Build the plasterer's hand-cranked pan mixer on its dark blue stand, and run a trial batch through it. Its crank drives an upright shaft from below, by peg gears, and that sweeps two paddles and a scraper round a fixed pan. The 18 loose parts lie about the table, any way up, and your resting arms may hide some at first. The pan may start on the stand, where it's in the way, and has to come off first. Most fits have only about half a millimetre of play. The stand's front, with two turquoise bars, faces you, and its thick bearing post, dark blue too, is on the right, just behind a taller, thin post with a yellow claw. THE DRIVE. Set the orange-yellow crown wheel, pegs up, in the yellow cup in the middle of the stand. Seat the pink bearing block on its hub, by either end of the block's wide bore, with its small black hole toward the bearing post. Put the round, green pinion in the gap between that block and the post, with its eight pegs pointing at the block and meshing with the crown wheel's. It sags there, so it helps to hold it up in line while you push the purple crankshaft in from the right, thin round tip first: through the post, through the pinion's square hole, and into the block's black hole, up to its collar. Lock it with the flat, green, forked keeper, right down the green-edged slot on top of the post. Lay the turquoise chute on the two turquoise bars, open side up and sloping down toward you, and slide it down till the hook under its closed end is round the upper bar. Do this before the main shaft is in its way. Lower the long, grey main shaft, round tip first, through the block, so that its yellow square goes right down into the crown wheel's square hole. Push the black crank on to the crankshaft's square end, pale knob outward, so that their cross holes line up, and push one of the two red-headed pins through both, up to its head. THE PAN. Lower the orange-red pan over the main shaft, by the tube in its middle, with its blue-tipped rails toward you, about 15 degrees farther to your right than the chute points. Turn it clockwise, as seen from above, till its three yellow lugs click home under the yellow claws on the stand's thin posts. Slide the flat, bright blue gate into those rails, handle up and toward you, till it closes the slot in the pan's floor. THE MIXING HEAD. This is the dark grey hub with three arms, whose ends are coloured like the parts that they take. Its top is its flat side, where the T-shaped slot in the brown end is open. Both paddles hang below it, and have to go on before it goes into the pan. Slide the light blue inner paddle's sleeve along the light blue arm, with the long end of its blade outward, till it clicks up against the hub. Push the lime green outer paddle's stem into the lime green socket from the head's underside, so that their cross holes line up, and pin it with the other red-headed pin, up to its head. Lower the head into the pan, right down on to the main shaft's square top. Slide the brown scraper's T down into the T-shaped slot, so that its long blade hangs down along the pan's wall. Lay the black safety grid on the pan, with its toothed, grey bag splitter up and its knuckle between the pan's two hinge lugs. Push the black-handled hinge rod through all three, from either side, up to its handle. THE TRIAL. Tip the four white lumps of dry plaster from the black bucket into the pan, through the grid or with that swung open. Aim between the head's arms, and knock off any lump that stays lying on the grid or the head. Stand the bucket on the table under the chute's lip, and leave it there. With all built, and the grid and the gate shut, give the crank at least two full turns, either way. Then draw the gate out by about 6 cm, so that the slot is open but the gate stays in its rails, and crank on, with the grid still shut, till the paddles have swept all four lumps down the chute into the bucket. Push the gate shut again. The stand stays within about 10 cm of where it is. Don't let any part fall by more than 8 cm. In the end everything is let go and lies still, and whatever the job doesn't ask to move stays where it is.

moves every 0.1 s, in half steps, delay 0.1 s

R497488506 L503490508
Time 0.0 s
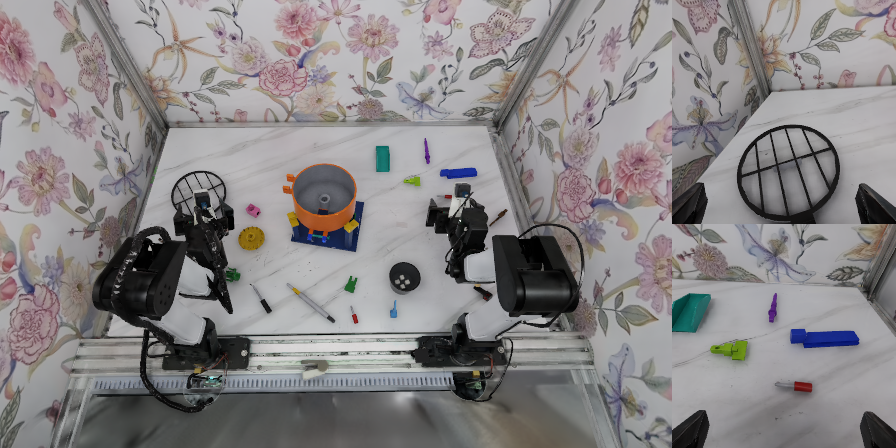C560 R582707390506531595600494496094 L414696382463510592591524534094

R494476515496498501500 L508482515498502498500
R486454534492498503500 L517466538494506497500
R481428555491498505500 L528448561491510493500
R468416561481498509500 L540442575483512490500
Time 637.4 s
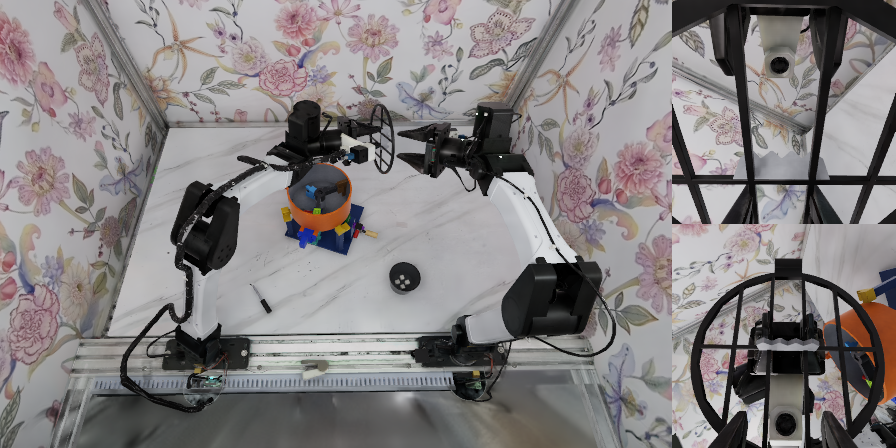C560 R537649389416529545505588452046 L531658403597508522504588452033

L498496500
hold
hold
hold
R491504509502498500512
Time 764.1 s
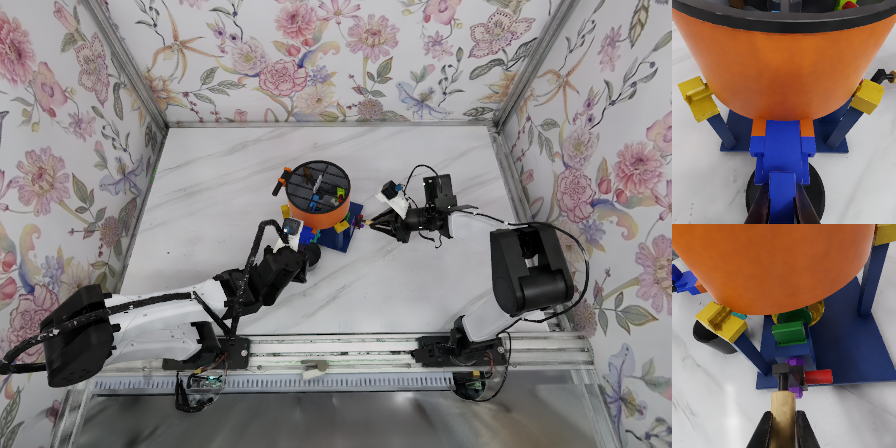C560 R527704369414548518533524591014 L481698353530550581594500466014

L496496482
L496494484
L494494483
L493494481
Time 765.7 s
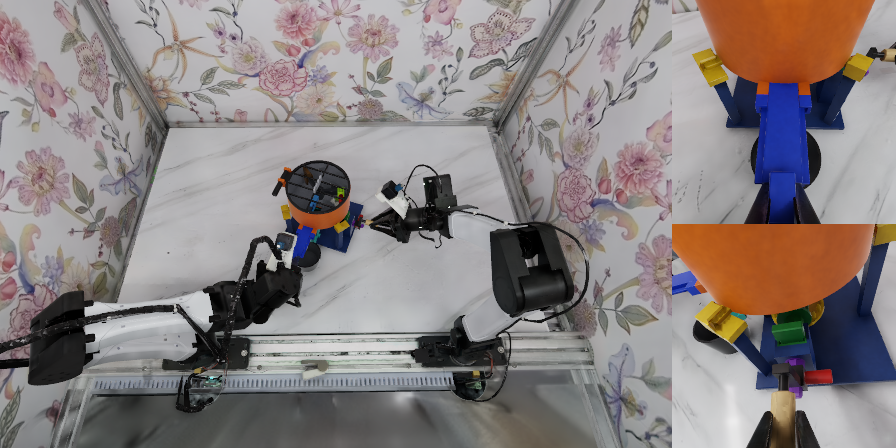C560 R527704369414548518533525591014 L478698344529551581594500466014

L496492484
L496492488
L499492494
L501492496
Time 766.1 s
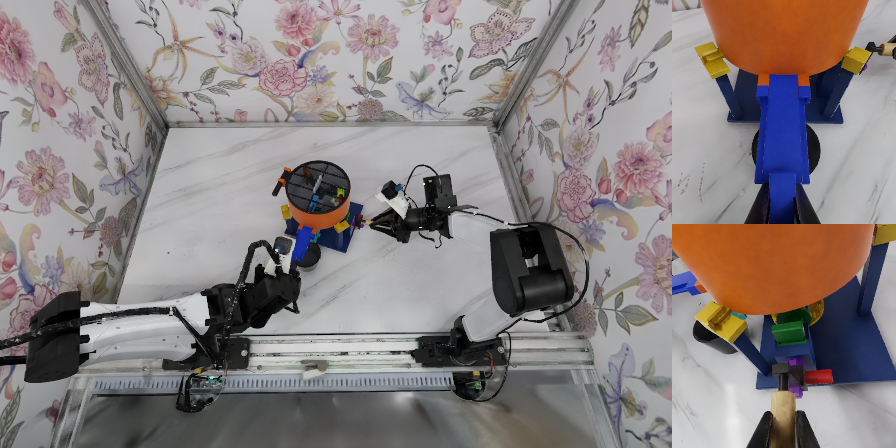C560 R527704369414548518533525591014 L477698342529551581594500466014

L502490498
L502490498
L502490498
L502490498
L502490498
L502490500501500496519
L502490502501500496519
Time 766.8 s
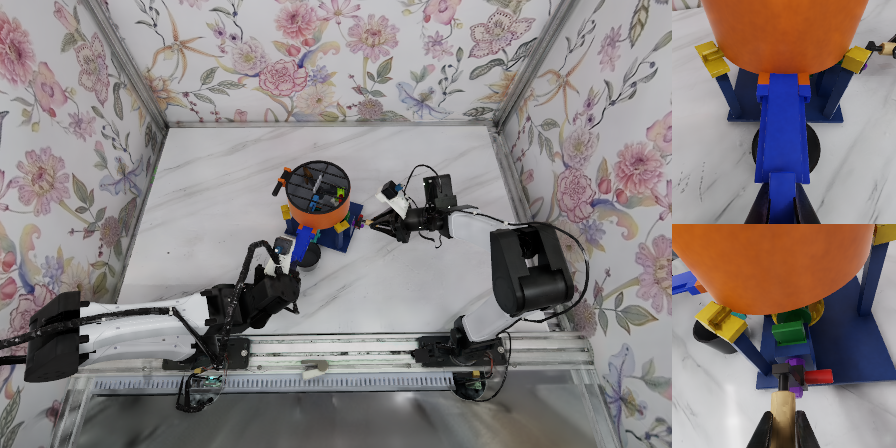C560 R527704369414548518533525591014 L477699342529552581594501466017

L507482505503500492511
L515470508504498485500
L515468510506498485500
L515466510506498485500
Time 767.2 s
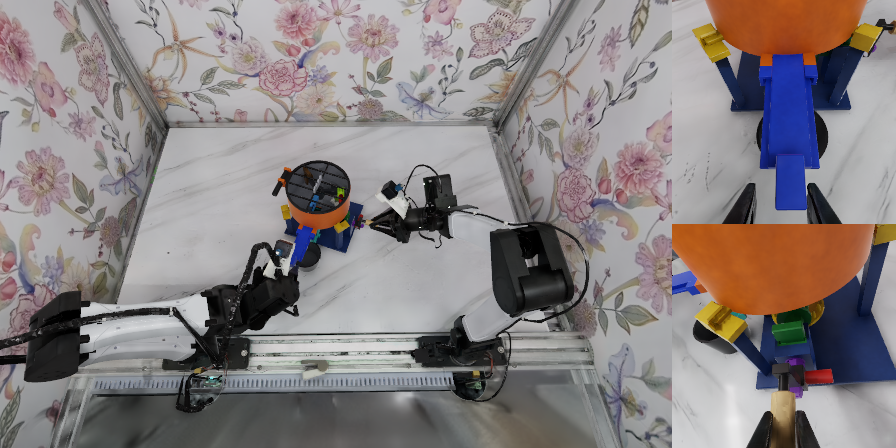C560 R527704369414548518533525591014 L475702341527555579594504465032

L518464512508498483500
L517464510508498483500
L517468510506498485500
L513474508505498489500
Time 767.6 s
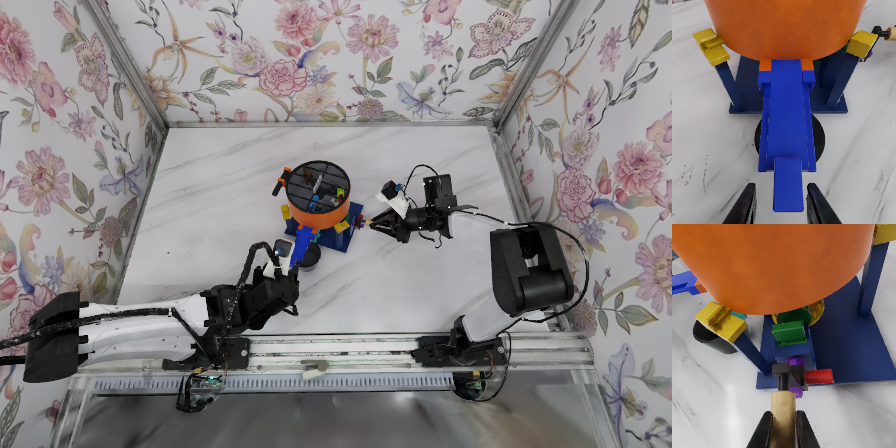C560 R527704369414548518533525591014 L476700341529553580594502465032

L511478507505498491500
L507484505503498496500
L501492504
L498496502
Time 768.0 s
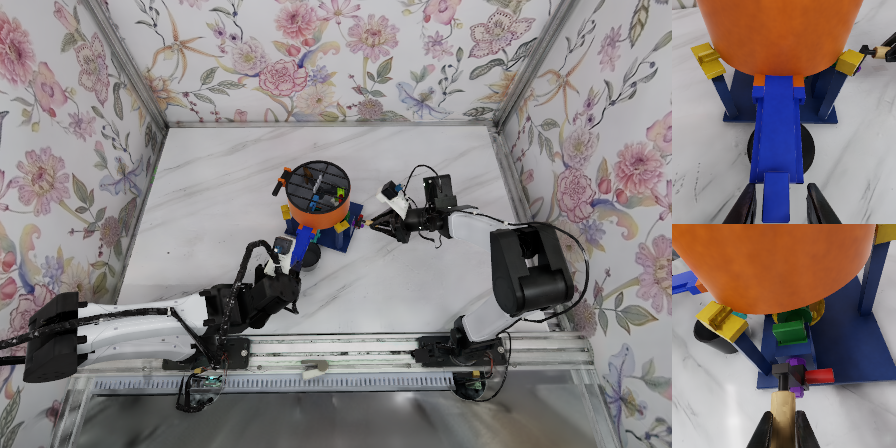C560 R527704369414548518533525591014 L478698341531551580594498465032

L496500503
L496502503
L496502501
hold
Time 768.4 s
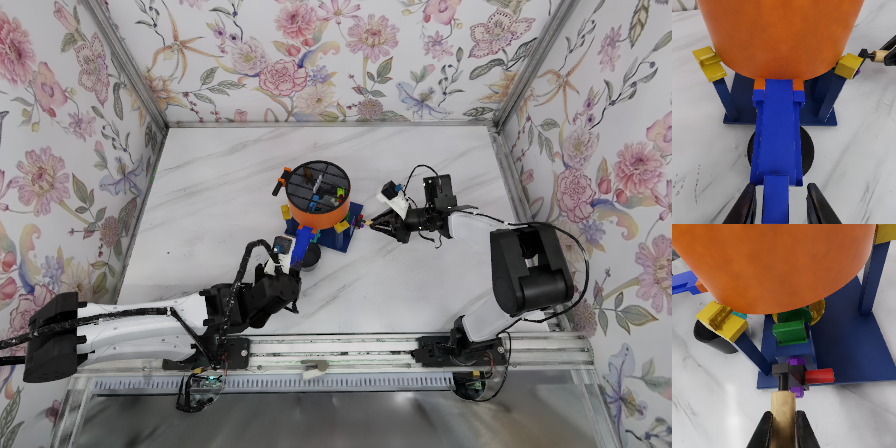C560 R527704369414548518533525591014 L478697342531550581594498465032

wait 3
R503500504
R503500510
R504500514
R507500519
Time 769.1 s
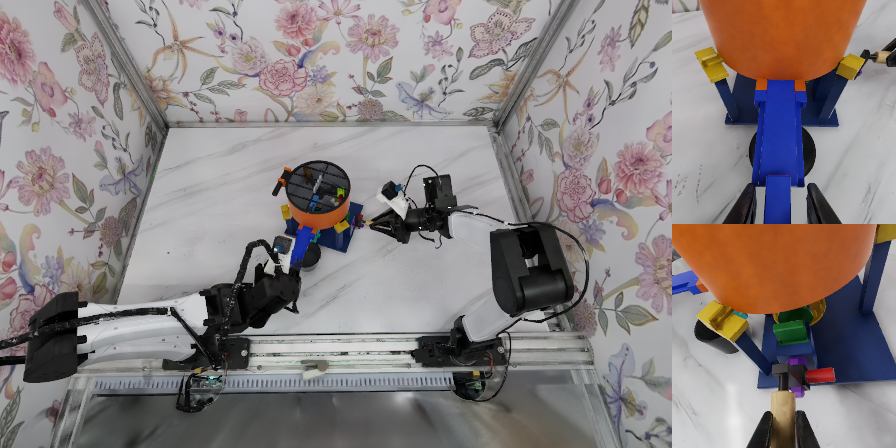C560 R527704369414548518533525591014 L478697342530550581594498466032

R509500525
R510502529
R510506531
R510508533506500497490
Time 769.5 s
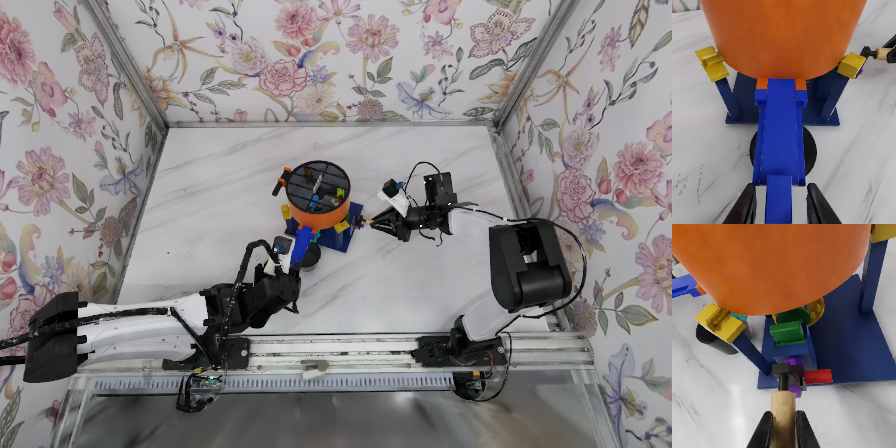C560 R528704370414548516532528590014 L477697342530550581594499466032

R510510529506500497490
R507512525506500497490
R507514519
R505514520
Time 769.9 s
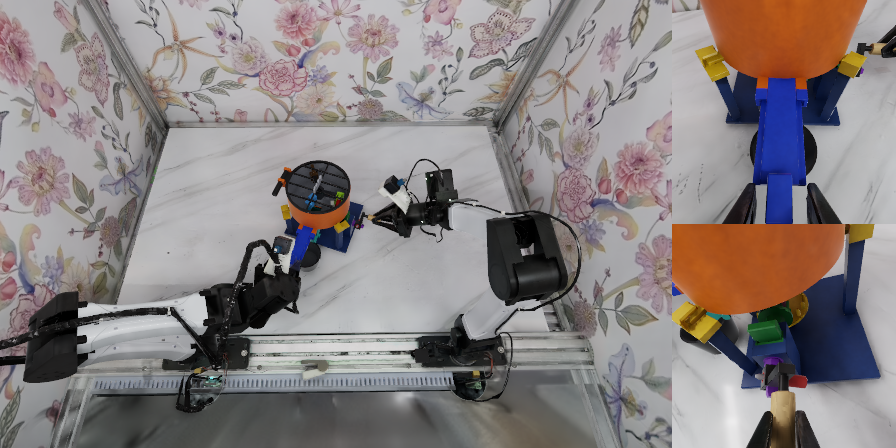C560 R529706374415549519534525590014 L477697342530551581594499466032

R502512516
R502512512
R499508510503494504490
R497508508503492504490
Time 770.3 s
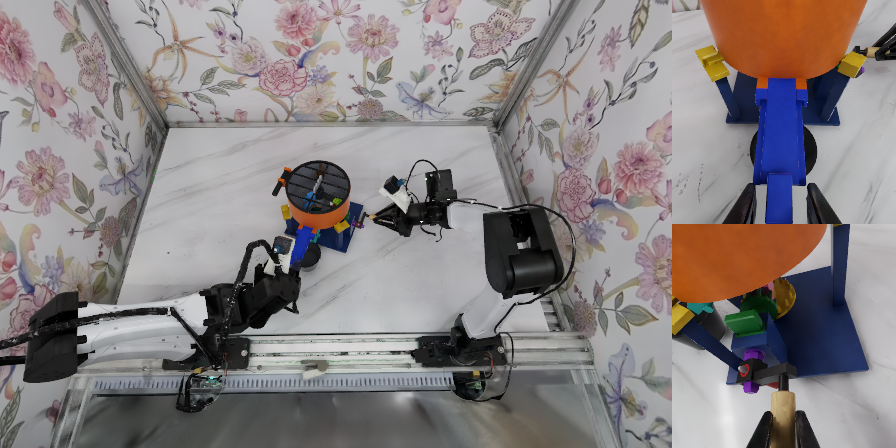C560 R530709376416551520537525590014 L477697342530551581594499466032

R497504508503492506490
R497502506505494505490
R497498506507494507490
R497500506507494507490
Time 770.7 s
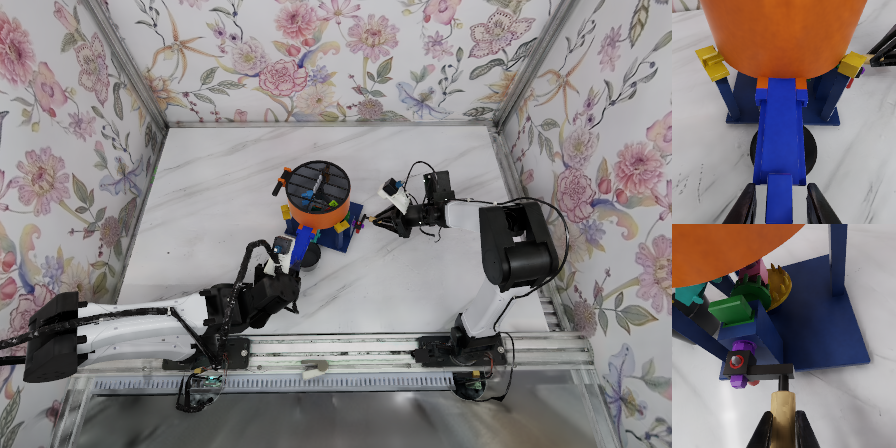C560 R530713377417552519537526589014 L477697342530551581594499466032

R497502506507494507490
R495502505509494507490
R495502505511494507490
R495502505511494507490
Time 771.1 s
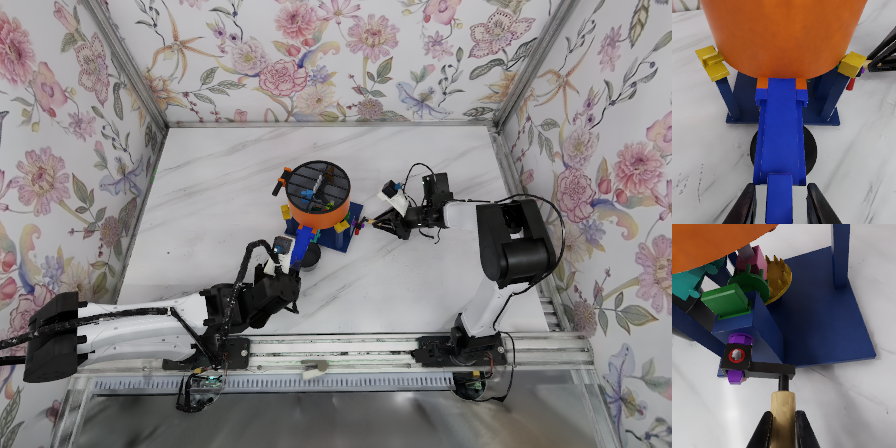C560 R530715376417553517536528589014 L477697342530551581594499466032

R492502503511494507490
R492502503511494507490
R492502503511494507490
R493502505511496507490
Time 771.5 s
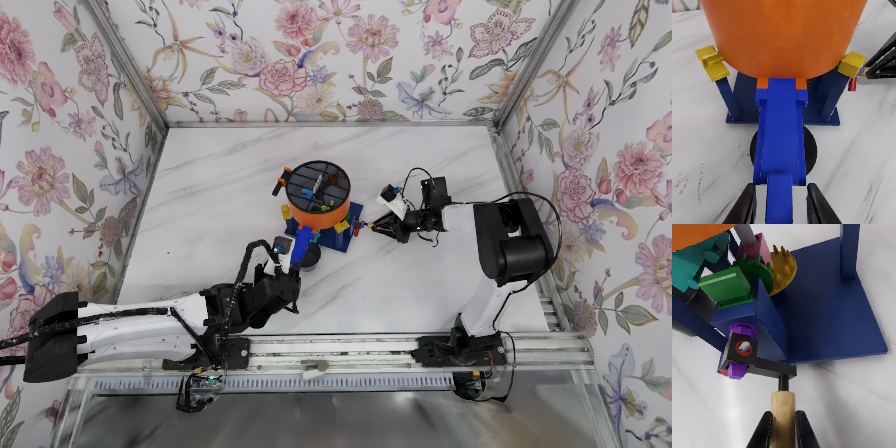C560 R530718374416552516535528589014 L477697342530551581594499466032

R495502505513496506490
R495502505513496506490
R494502503511498505490
R492504501509498505490
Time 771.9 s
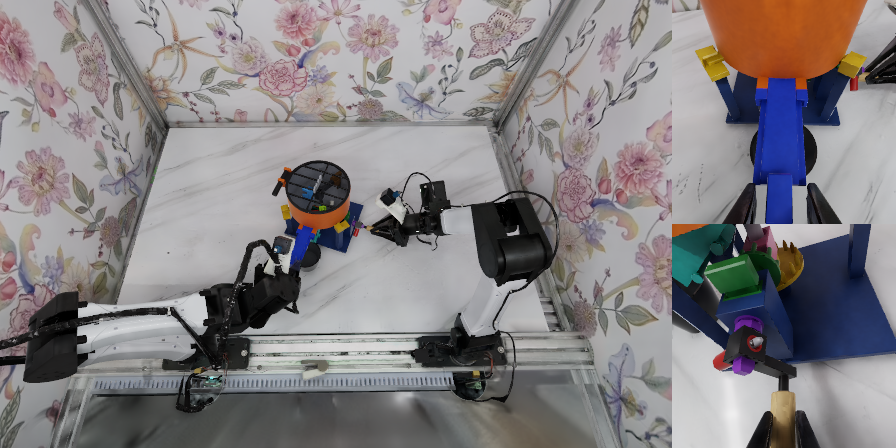C560 R529719373416551516534527590014 L477697342530551581594499466032

R494506499506498503490
R494504499506500503490
R494504497506500503490
R493504493
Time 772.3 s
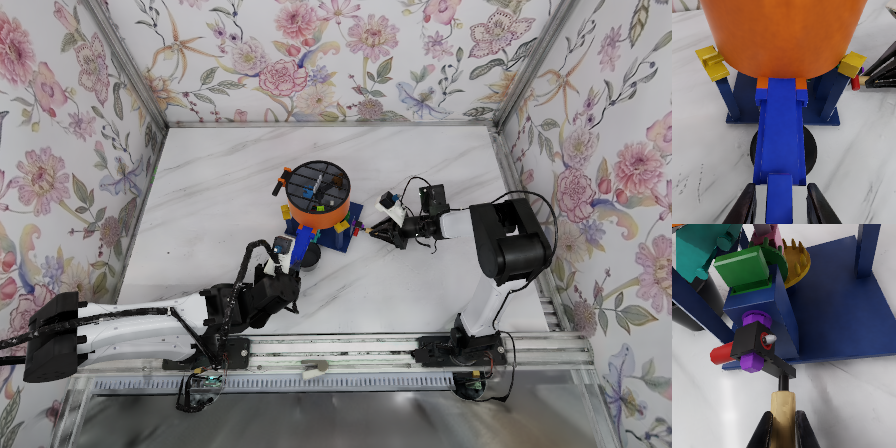C560 R528720372415549517533526591014 L477697342530551581594499466032

R493504493
R494502489
R492500485
R492500485
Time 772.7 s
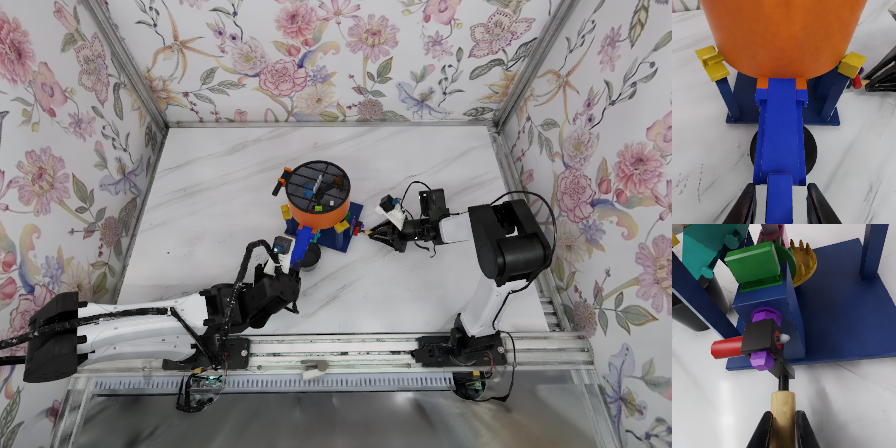C560 R528720370414548518533524591014 L477697342530551581594499466032

R492500485
R492498485
R491496481
R491494479
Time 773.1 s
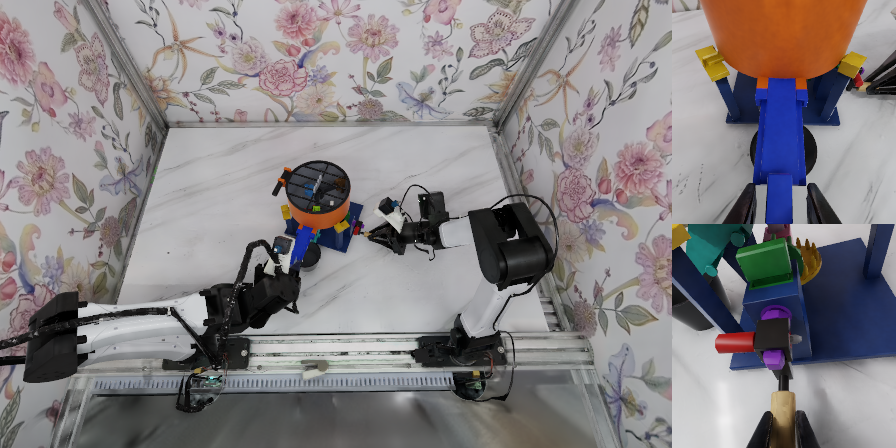C560 R527720369415549519534523591014 L477697342530551581594499466032

R491494479
R491490479
R491488479
R491486477
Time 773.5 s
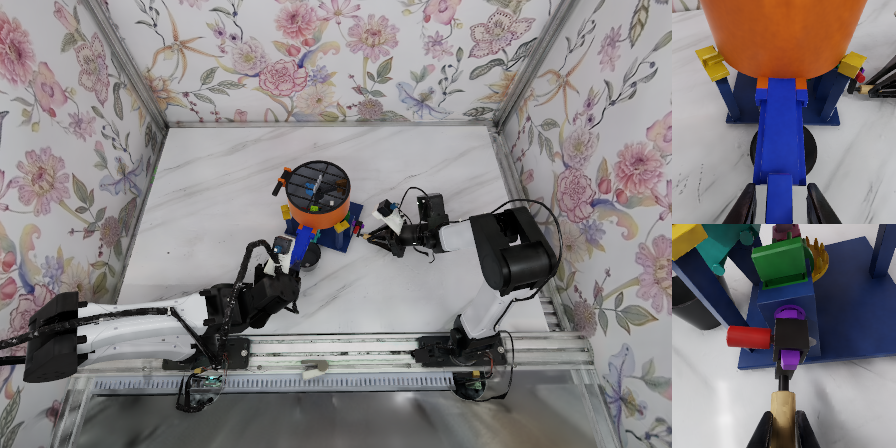C560 R527720367415549520535522591014 L477697342530551581594499466032

R491484477496496503490
R491480479497496504490
R491478479497496504490
R491476481497496504490
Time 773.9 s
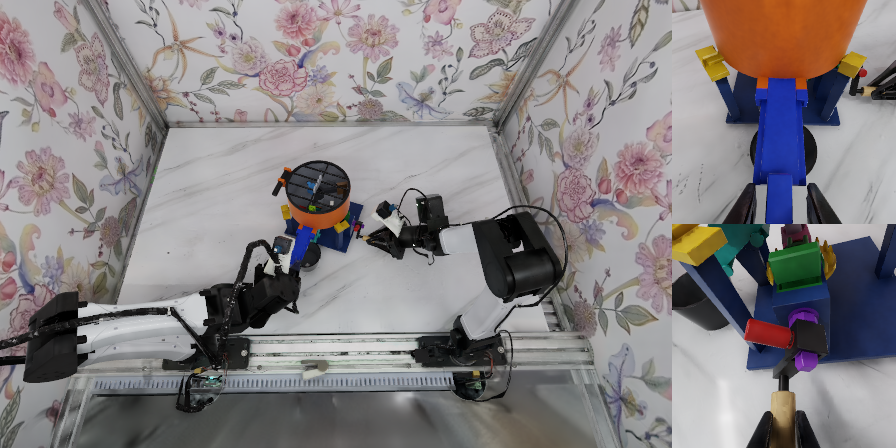C560 R526719365416551520535522591014 L477697342530551581594499466032

R491476481497496506490
R492472485497496506490
R492470487497496506490
R492468487499496506490
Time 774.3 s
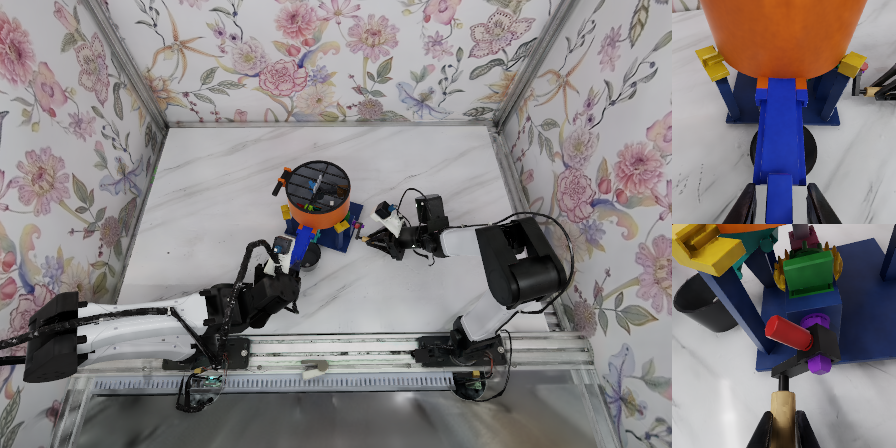C560 R525717364416551520536523591014 L477697342530551581594499466032

R492472489499494506490
R495472493499496506490
R497472496499496508490
R496470499499496508490
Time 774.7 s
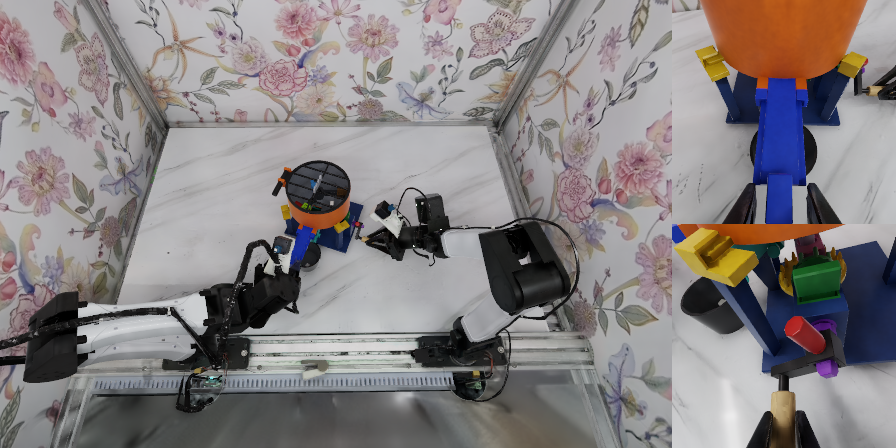C560 R525715363417552520536523591014 L477697342530551581594499466032

R496472501501496508490
R496474501501496508490
R496474501501496508490
R496474501501496508490
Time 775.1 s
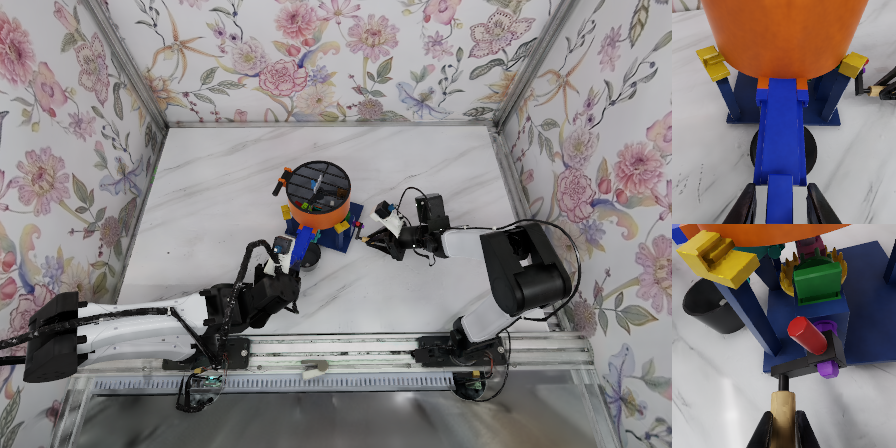C560 R525715362417552520536523590014 L477697342530551581594499466032

R496474501501496508490
R496474501501496508490
R496474501501496508490
R493470505504494512490
R491464507506494513490
R489460510508492515490
R487456512508492517490
R486450514511490519490
R486450514511490519490
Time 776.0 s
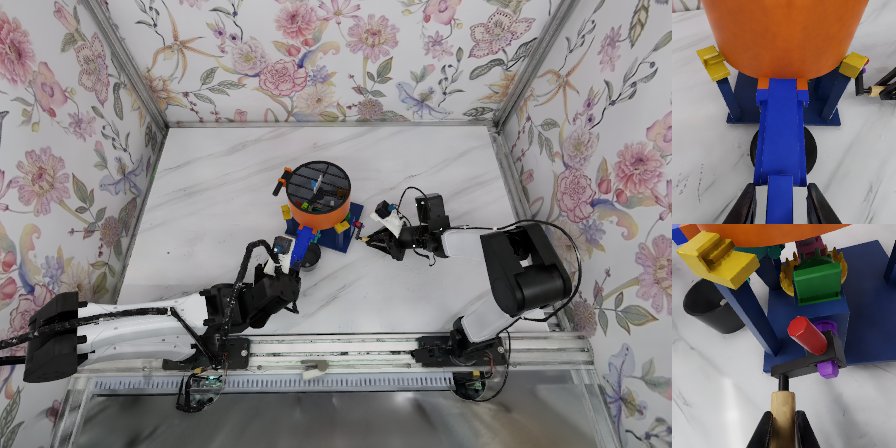C560 R525715362417552519536524590014 L477697342530551581594499466032

R485446512511490519490
R483442510512490517490
R483436508512490517490
R483436510512490517490
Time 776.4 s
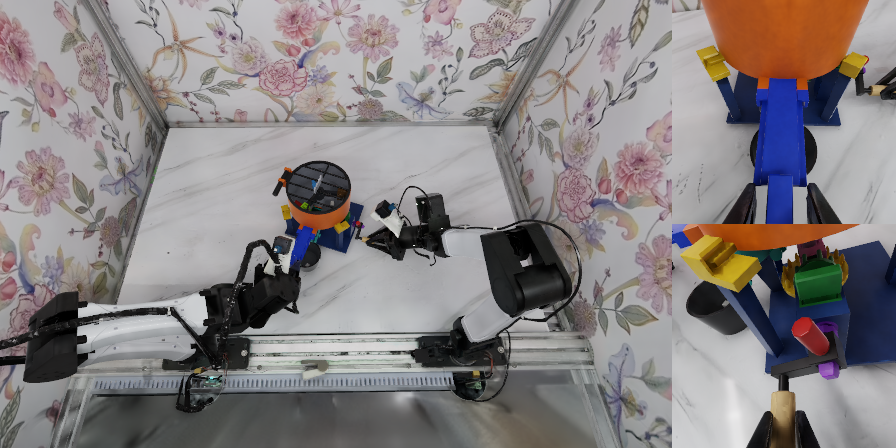C560 R525715362416551519535525590014 L477697342530551581594499466032

R485434512512490517490
R488436514512490517490
R488432516514492516490
R490430517514492516490
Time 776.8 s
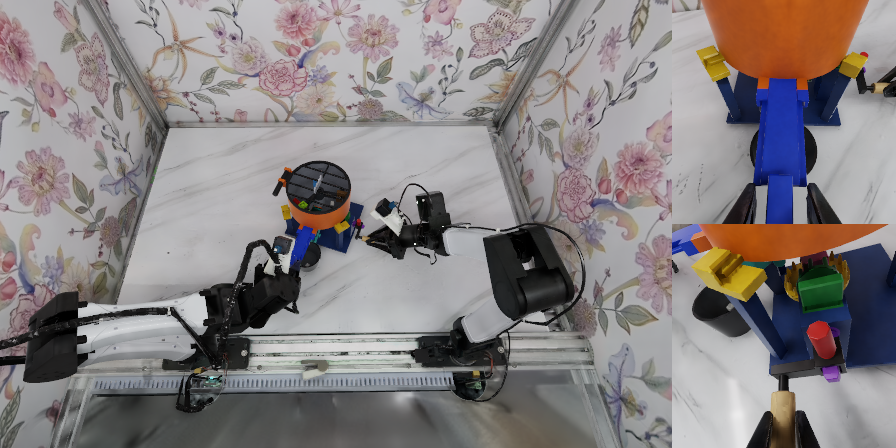C560 R525713362416552518535526590014 L477697342530551581594499466032

R491428521516492516490
R493428523516492516490
R493428525516492516490
R493430527518492516490
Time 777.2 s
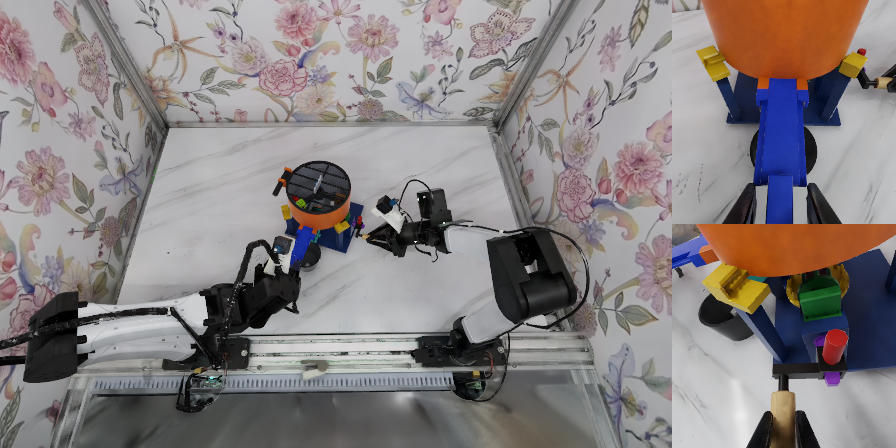C560 R525710362416551517535527590014 L477697342530551581594499466032

R496432529518492514490
R496432533520494514490
R497432535520494514490
R497434535522494513490
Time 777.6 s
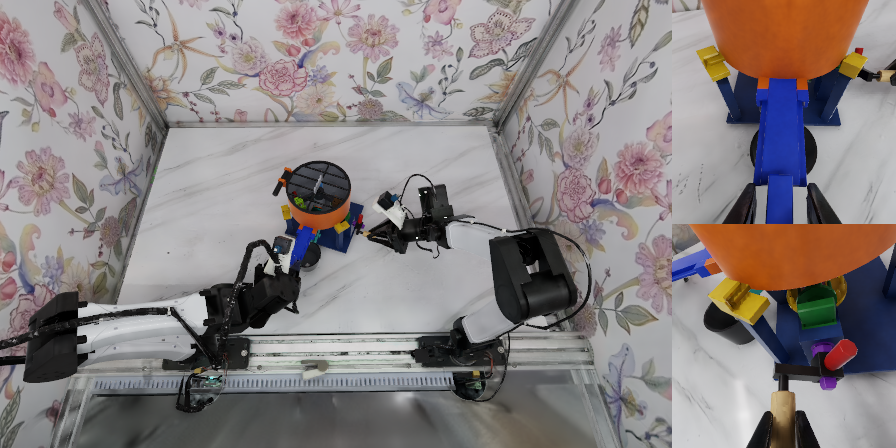C560 R525708363415551516534529590014 L477697342530551581594499466032

R499436538522494513490
R499440540522494513490
R499442540522494511490
R497448535520494512490
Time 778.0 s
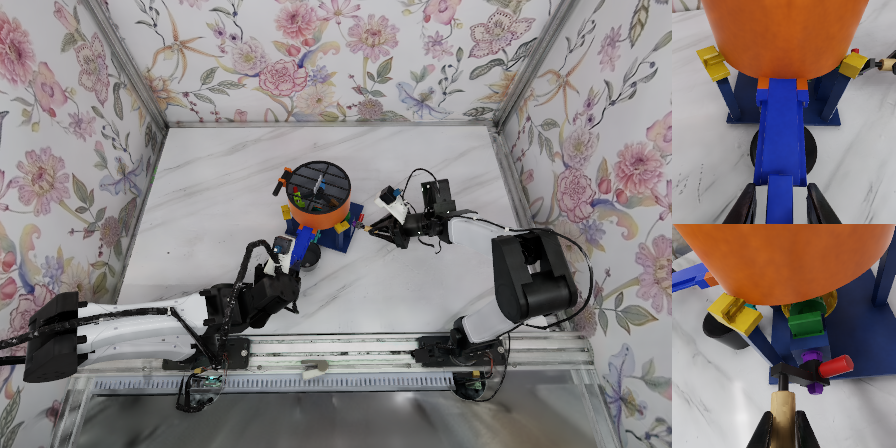C560 R527705366415550517534528590014 L477697342530551581594499466032

R496454533518492512490
R497456535518492512490
R497456539518492512490
R497458535518492512490
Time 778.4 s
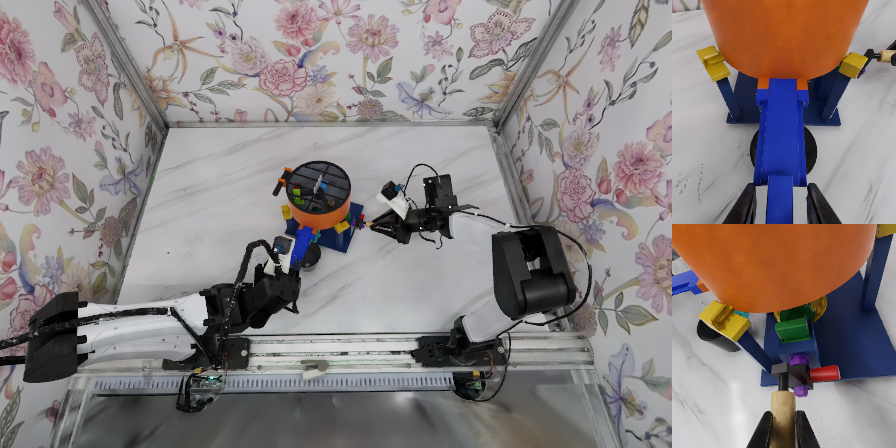C560 R528704368415550518535527590014 L477697342530551581594499466032

R494460531516492512490
R494462531516490514490
R494464533516490514490
R494464531516490514490
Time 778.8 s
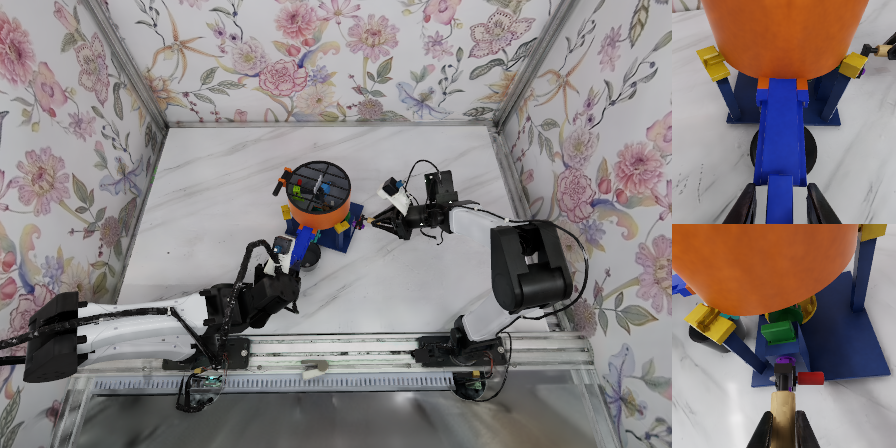C560 R529704371416550518535527590014 L477697342530551581594499466032

R492464527516490514490
R492464527516490514490
R492466527516490514490
R492466527518490514490
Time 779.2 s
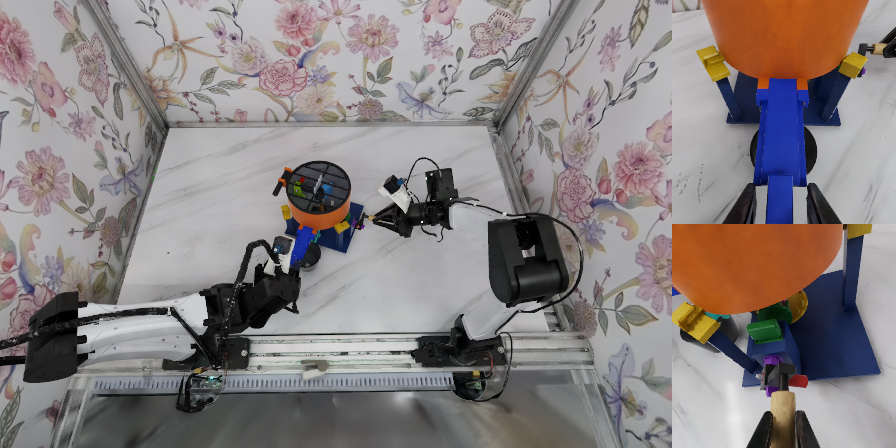C560 R529706374416551518536527589014 L477697342530551581594499466032

R490468528518490514490
R490470528518490514490
R490470528518490514490
R487470526518488514490
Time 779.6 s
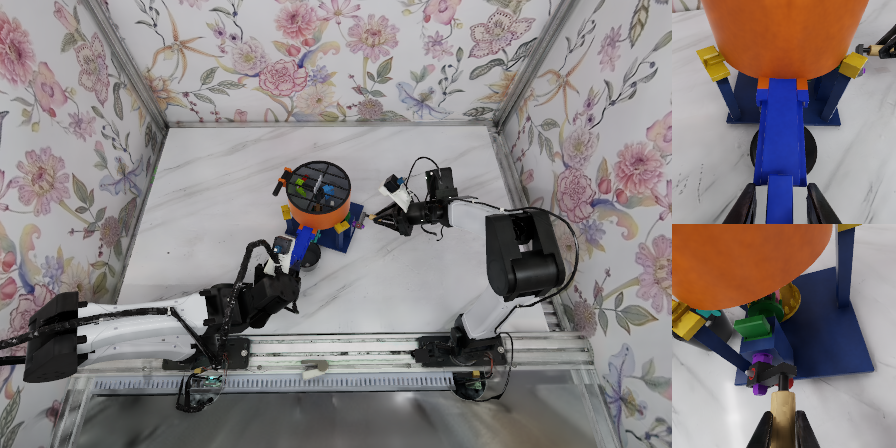C560 R530708375416551518536527589014 L477697342530551581594499466032

R487470524518488516490
R487466522518488516490
R486460518520488515490
R484454518520488515490
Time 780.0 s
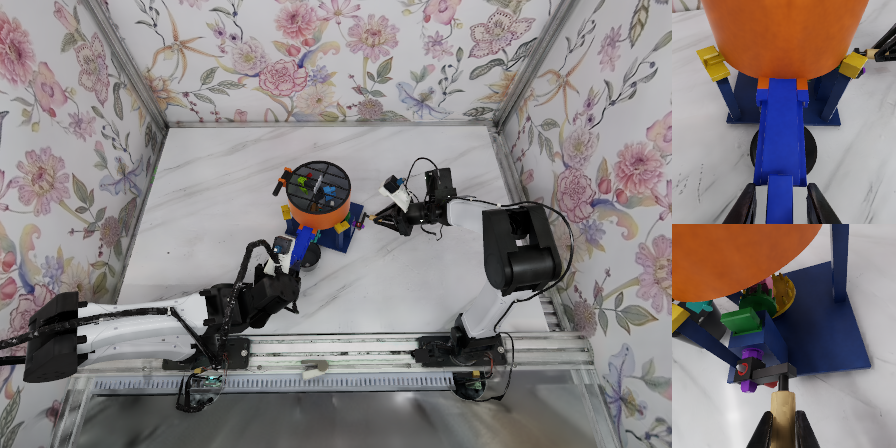C560 R530710376416552518536528589014 L477697342530551581594499466032

R484454518520490515490
R484454516518490516490
R484454516518490516490
R486456516518490516490
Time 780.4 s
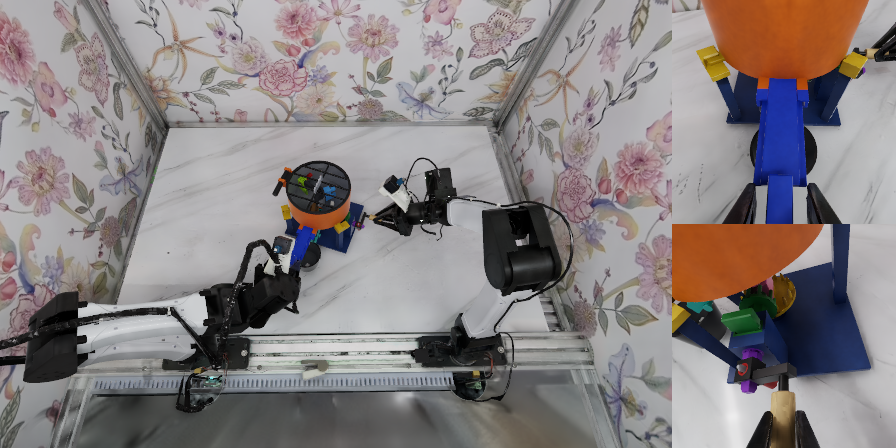C560 R530709376416551518535527590014 L477697342530551581594499466032

R488462516516492514490
R490466515515494510490
R490468517513496510490
R490470517513496508490
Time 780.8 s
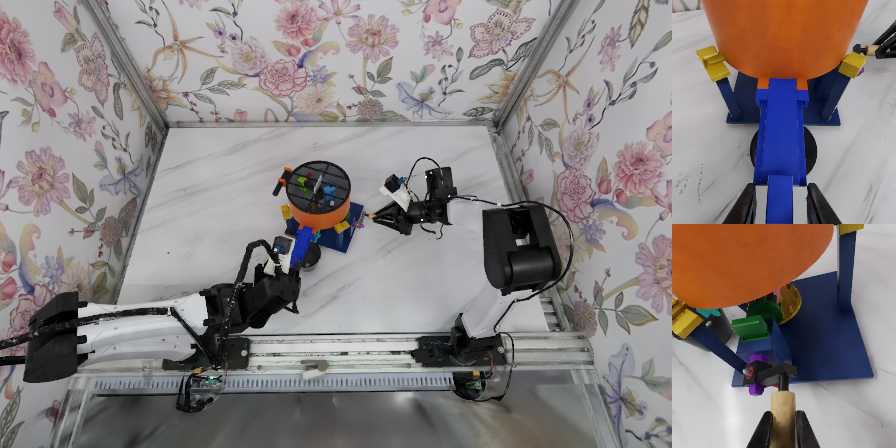C560 R530708376414548517533527591014 L477697342530551581594499466032

R492472517513496506490
R492472517513496506490
R492472515513498506490
R494476513511498507490
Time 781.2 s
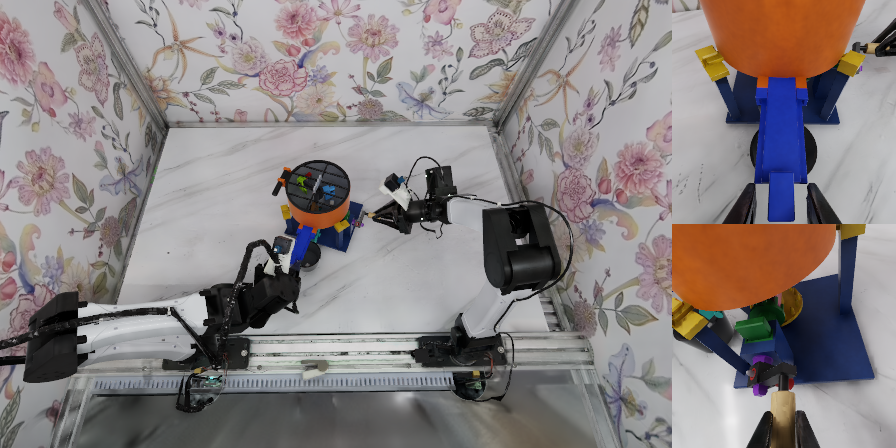C560 R529707377414547517532526591014 L477697342530551581594499466032

R493480511509498505490
R493480511509498505490
R495480511509498505490
R497482510509500505490
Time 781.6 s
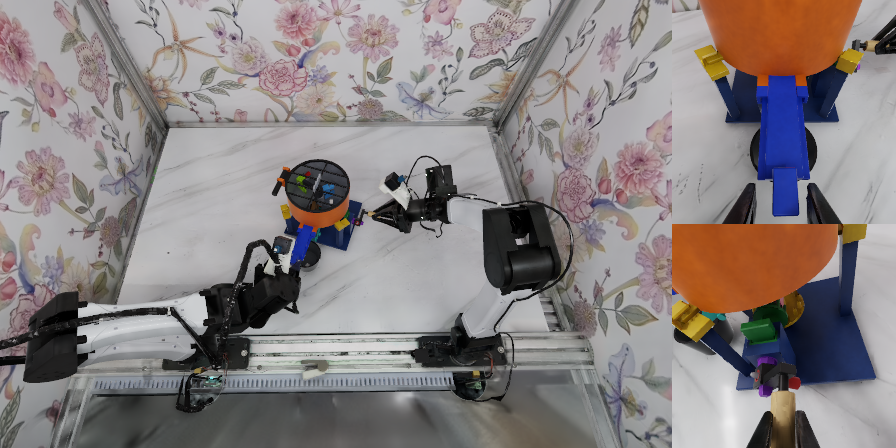C560 R529706377413547517531525592014 L477697342530551581594499466032

R497484508508500503490
R497486508506500503490
R497488506
R499488504
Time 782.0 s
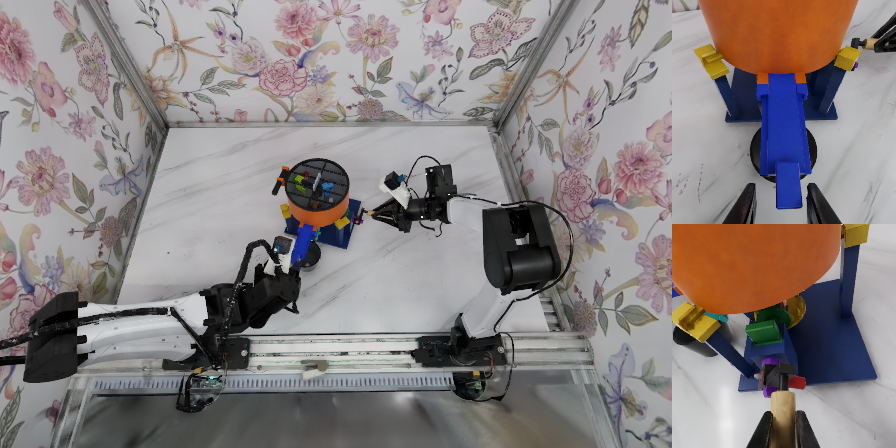C560 R529706378413546517531524592014 L477697342530551581594499466032

R499490504
R498492502
R498492502
R500492502
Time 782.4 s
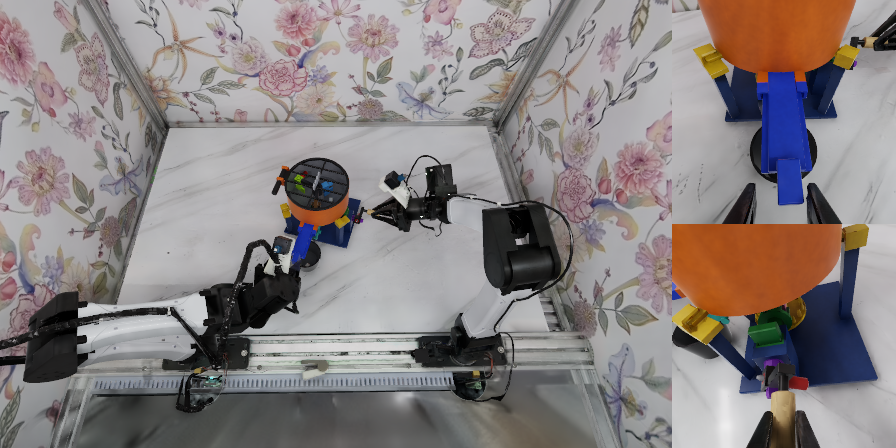C560 R529705378413545518531523592014 L477697342530551581594499466032

R500494500
R500494500
R500496500
R500496500
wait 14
R499504496495494495490 L500500500500500500523
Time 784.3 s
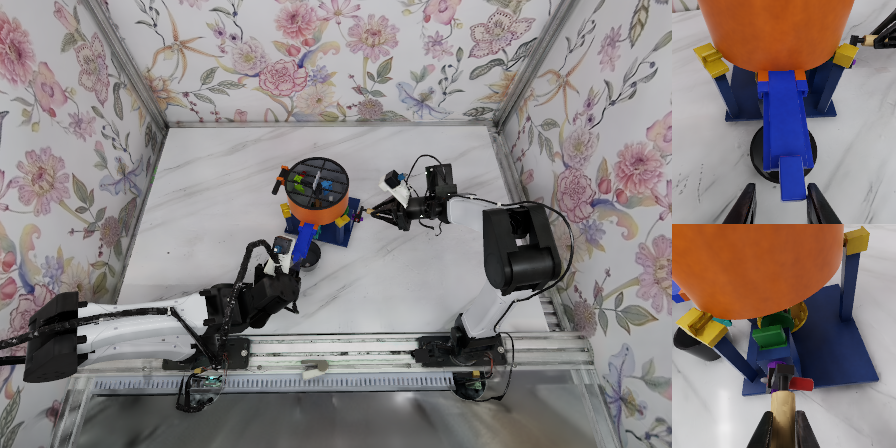C560 R528705378412544518530523592014 L477697342530551581594499466032

R499506492490488489490 L500500500500500500523
R498506486490488489490 L500500500500500500513
R495512476491490493490
R494522467490494497490
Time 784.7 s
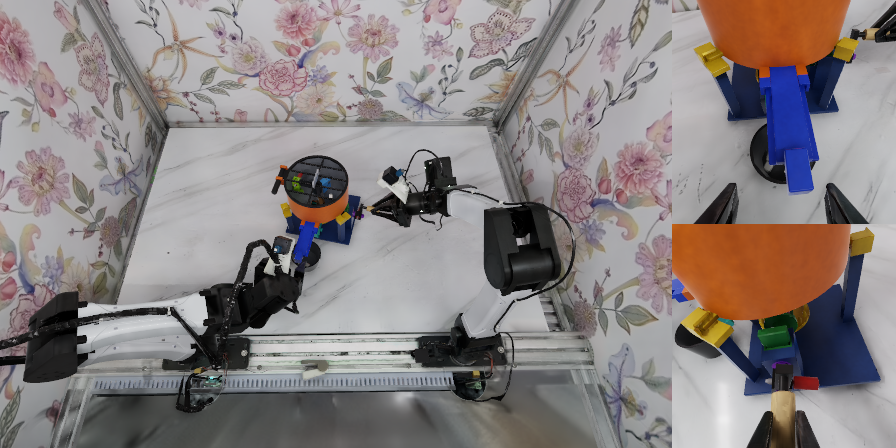C560 R528703379414548516529521594014 L477697342530551581594499466054

R493522463488496500490
R492522455488496502490
R493522448488498502490
R490524441486500502490
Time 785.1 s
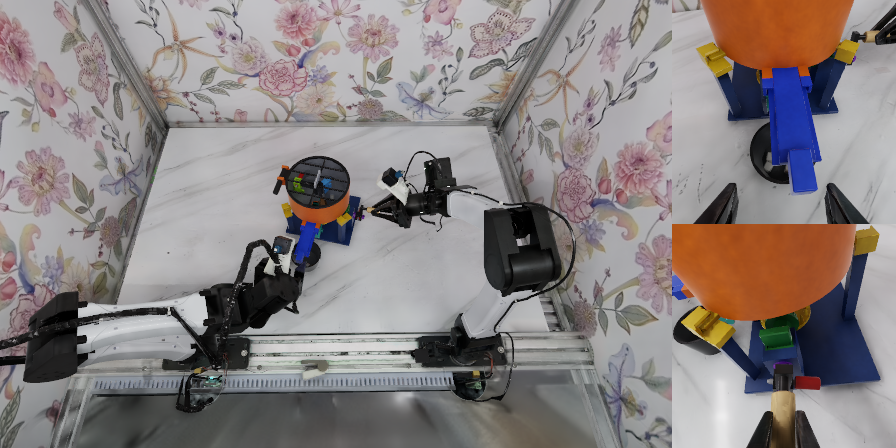C560 R529703378414549516529520594014 L477697342530551581594499466055

R488524439486500502490
R488528437486500502490
R488532437484500502490
R485536435484500502490
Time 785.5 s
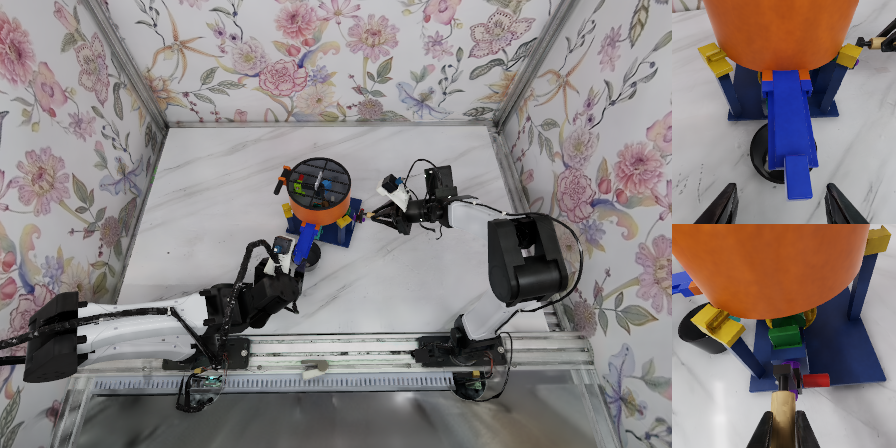C560 R528703374415549519531518593014 L477697342530551581594499466055

R485540435482500500490
R485546435482498500490
R486550437482498500490
R488550443482498498490
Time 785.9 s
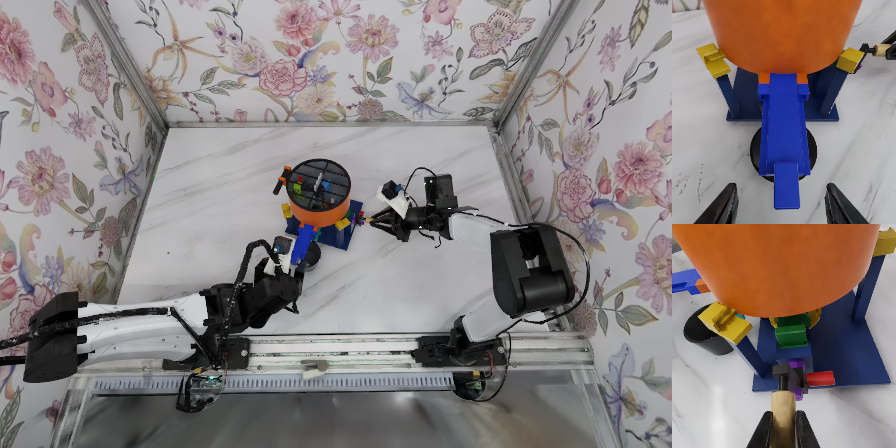C560 R527704371415547522534517593014 L477697342530551581594499466055

R491552445480498499490
R491556445479498497490
R490558441477496497490
R490562441477496495490
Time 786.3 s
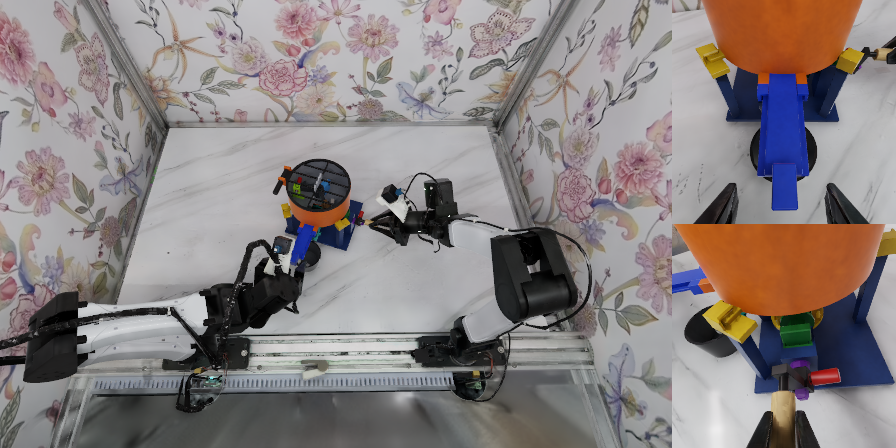C560 R527704369414546524535516592014 L477697342530551581594499466055

R492566442477496495490
R492568442477496495490
R493566444475496493490
R493564446475494493490
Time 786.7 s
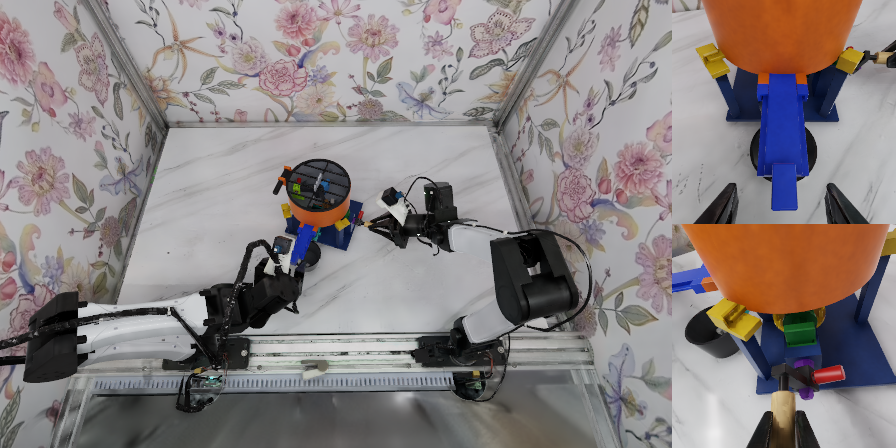C560 R526705368414544526536516592014 L477697342530551581594499466055

R493564446473494493490
R495564446475494493490
R495564446475494493490
R498560454475496493490
